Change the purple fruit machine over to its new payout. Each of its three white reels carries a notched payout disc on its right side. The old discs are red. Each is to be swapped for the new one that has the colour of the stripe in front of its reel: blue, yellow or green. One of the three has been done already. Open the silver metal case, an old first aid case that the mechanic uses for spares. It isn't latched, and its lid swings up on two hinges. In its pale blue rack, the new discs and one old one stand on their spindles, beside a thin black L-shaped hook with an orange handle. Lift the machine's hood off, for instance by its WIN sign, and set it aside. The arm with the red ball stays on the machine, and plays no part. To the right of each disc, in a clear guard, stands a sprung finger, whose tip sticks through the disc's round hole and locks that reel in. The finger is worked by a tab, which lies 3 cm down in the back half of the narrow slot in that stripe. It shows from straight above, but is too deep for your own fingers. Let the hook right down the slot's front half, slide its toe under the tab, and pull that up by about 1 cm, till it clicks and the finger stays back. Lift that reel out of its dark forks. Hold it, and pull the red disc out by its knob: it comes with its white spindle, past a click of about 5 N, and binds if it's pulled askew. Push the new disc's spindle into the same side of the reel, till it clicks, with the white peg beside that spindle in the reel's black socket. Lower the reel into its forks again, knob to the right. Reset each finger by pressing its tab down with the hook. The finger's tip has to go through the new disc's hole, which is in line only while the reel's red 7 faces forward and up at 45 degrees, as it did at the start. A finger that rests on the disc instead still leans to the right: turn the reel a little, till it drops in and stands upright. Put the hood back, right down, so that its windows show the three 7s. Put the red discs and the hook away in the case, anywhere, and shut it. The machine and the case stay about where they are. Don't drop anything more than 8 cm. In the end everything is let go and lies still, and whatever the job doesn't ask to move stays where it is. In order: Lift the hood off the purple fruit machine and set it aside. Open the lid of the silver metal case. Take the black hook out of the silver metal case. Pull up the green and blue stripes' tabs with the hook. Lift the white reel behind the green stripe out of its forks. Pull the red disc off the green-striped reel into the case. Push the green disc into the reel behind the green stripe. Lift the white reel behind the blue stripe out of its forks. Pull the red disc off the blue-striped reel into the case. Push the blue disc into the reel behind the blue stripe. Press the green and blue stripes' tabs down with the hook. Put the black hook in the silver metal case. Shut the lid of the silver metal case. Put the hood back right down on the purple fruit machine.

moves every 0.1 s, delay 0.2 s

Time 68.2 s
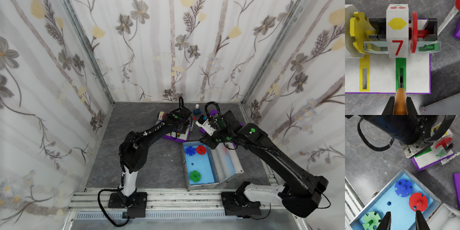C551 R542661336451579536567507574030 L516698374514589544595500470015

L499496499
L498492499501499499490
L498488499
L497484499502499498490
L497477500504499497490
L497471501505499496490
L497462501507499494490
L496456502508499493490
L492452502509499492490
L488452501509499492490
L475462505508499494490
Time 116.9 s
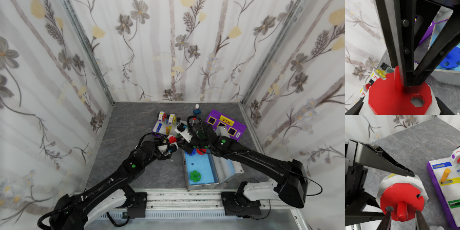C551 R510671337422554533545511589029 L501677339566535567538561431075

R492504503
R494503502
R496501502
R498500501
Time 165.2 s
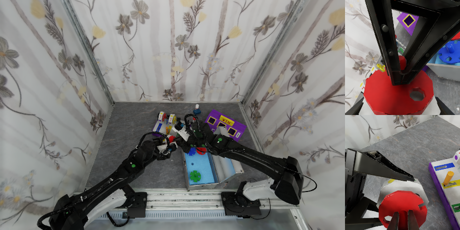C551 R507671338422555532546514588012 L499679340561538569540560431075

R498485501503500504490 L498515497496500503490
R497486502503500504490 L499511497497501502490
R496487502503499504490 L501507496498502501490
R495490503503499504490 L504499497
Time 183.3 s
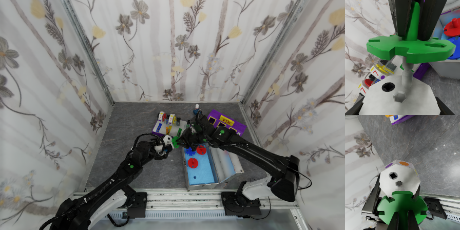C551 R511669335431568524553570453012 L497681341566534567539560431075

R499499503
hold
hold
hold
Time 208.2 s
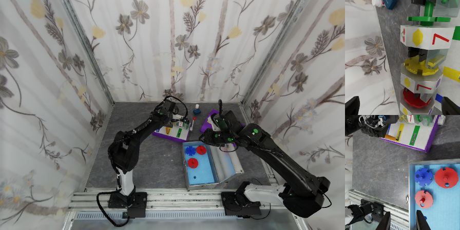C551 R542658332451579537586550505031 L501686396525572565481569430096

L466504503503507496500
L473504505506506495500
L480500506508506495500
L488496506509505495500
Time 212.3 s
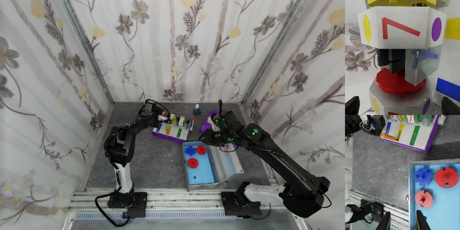C551 R542658332451579537586550505031 L484702405534571562479570432096

L502515504497500501500
L503514504
L502511504
L502508502
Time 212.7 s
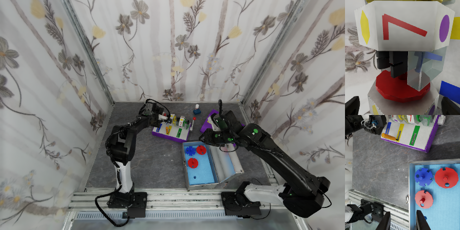C551 R542658332451579537586550505031 L485704406534571561479569431096

L502507502
L502506502
L502506502
L502506501
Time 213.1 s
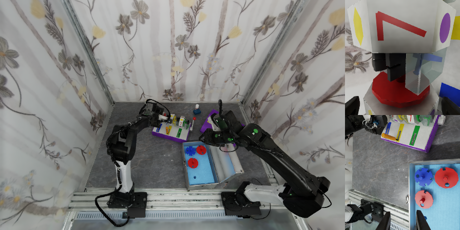C551 R542658332451579537586550505031 L485705406534572561479569431096

L501505500
L501502500
hold
hold
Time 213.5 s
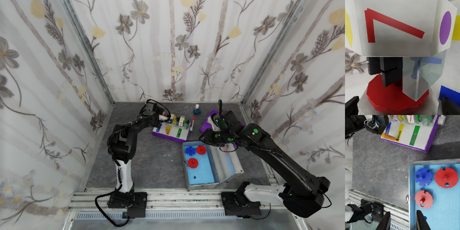C551 R542658332451579537586550505031 L485706407534572560479568430096

hold
hold
hold
L499501499500500500460
L499501499500500500460
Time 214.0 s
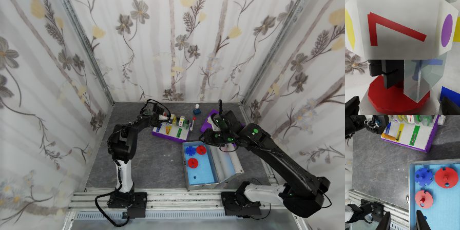C551 R542658332451579537586550505031 L485706407534572560479568430096

L499501499500500500460
L500501499500500500460
L500501499500500500460
L499501499500500500460
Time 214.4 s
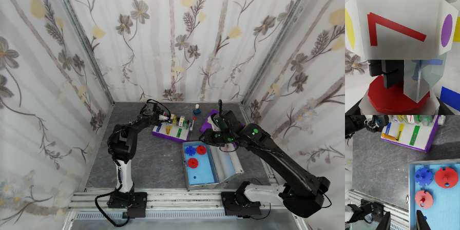C551 R542658332451579537586550505031 L485706407534572560479568430075

L499494500501500500490
L499487499503500499490
L499480499504500499490
L499474499505500499490
L499466499507500498490
L499459500508500498490
L500447498508500497490
L501439497507500497490
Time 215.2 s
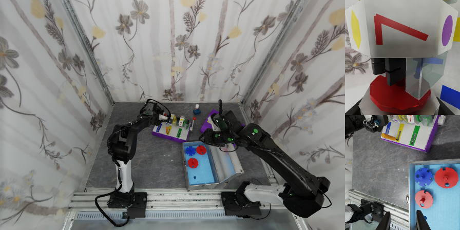C551 R542658332451579537586550505031 L485703407534571561479570431075

L501447497506500497490
L506449486503501494490
L510456473499503490490
L514460465496504488490
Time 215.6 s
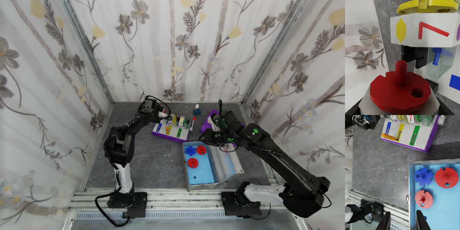C551 R542658332451579537586550505031 L485695406535569563480571433075

R497500499502497500500 L517464458494505486490
R494501499503495499500 L519472453492506485490
R491501499504493499500 L520477450490507484490
R492500500504494499500 L516482461492505487490
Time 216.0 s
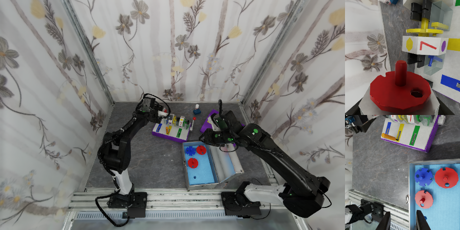C551 R542659332451579537586550505031 L488685396543569559485570430075

R488501499506491498500 L517481461492505486490
R484503499508488497500 L517481458492506486490
R481504499509485496500 L519480451491507484490
R485503501508488497500 L516479460493506487490
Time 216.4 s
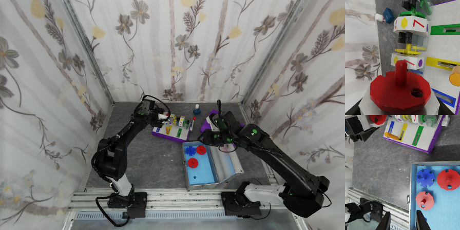C551 R540658332450578536586550511031 L491684386551569551488565425075

R485502502509488497500 L517479460493506486490
R484502501510487497500 L517481458492506485490
R481502500511485497500 L518484450490507484490
R484502501509488497500 L516483459492506487490
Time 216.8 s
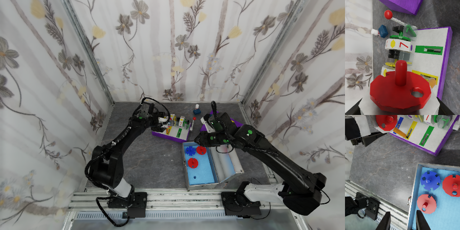C551 R535660331447577535585547526031 L496681374561567542492558419075

R484502501510488497500 L517481459492506486490
R483501501511487497500 L517483457492506486490
R481502500511486496500 L518486450490507484490
R485502502509489497500 L515484460492506486490
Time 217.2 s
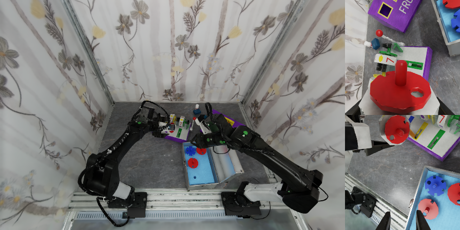C551 R531660331445576534582543537031 L499679364568564535494552415075

R485502502509489497500 L515483463493506486490
R486500502510489498500 L514483465493506487490
R485500500510488498500 L514486463493506487490
R486501500509490497500 L513484467495506488490
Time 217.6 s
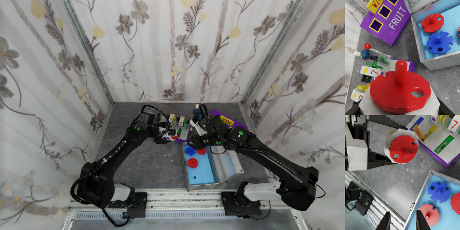C551 R526661331443575533578538550031 L503679351576560525495543410075

R488502501507491497500 L512484473496505488490
R491501501506494498500 L509485482498504491490
R493499502506495499500 L508486485499503491490
R493497501506495500500 L507486486500503492490
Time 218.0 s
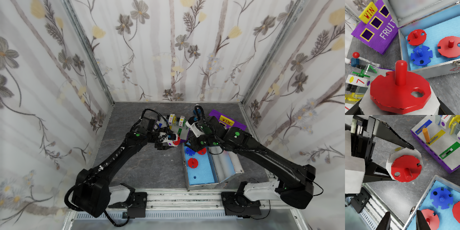C551 R523662330442575531575533557031 L505678343580556519495537407075

R493498501505495499500 L507487484500504492490
R493500500505495499500 L507485484500504492490
R492500500504495499500 L507486485500504492490
R492499500504495499500 L506486485500504492490
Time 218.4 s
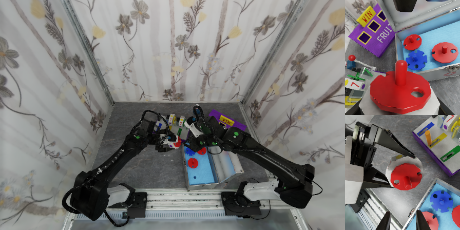C551 R523662331441575532573532560031 L506678341582555517496535407075

R493500501504496499500 L506487486500504493490
R493498501504496500500 L505487489501504494490
R494497501504497500500 L504487491502503494490
R495497500503497500500 L503488493502503495490
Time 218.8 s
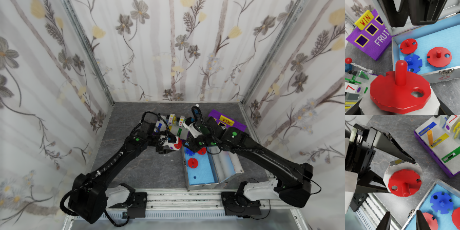C551 R522663330441575531572530563031 L507678338584553515496533406075

R495498500503498500500 L503488494502503495490
R496498500503498500500 L503488494502503495490
R496497501503498500500 L503488494502503495490
R498498502 L503489495502503496490
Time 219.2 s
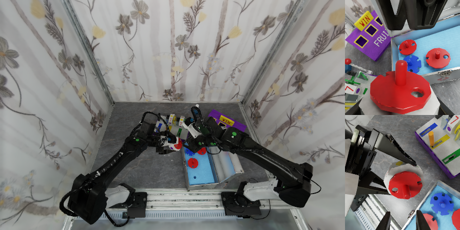C551 R521662330441574531571529564031 L508677337584552515496533406075

R499498502 L502493497502502497490
R499498501 L501497498
R500498500
R500498500
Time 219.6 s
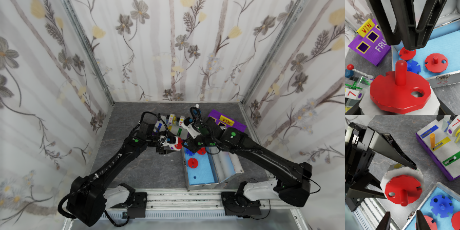C551 R520663331441574532570528566031 L508674336586548514495535406075

R500498500
R500498500
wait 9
R497505501501500502500
R494510503503499504500
R492514504504499505500
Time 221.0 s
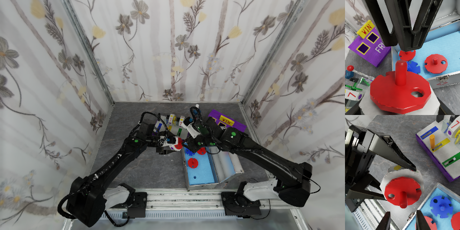C551 R520662331441574532570528566031 L508674336587548513495535407075

R493516503504498504500
R494508502504498504500
R494503502504498504500
R494503501503499503500
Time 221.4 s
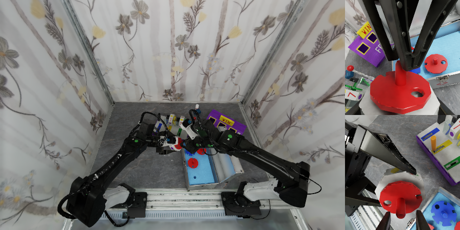C551 R518667333438571534569528567031 L508674336587548513495535407075

R495506500
R496509500
R496512501
R497513501
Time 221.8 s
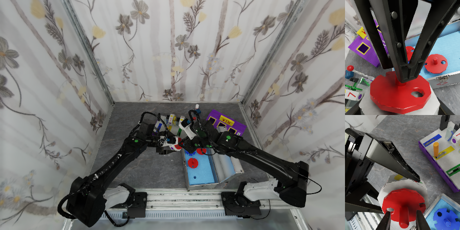C551 R516666333436568535567528568031 L508674336587548513495535407075

R498513501
R500514501
R501514500
R501514500
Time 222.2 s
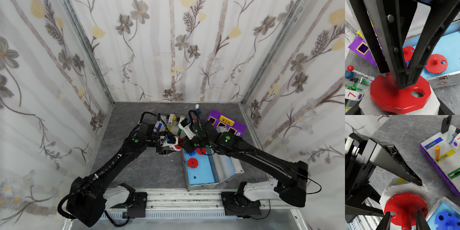C551 R515666334435567536567529569031 L508674336587548514495535407075

R501514500
R501512500
R501507500
R500502500
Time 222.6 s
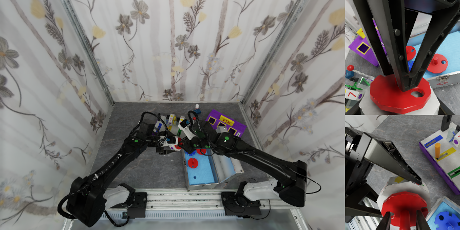C551 R515669334436568535567528568031 L508674336587548514495535407075

hold
hold
hold
hold
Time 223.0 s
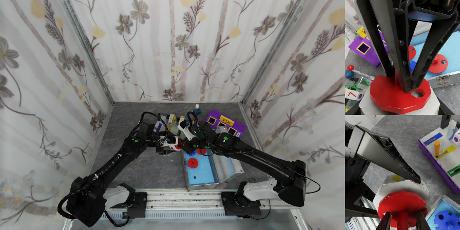C551 R515669334436568535568528568031 L508674336586548514495535407075

R500500499500500501468
R500500499500500501468
R501500499500500500487
R501499499500500500488
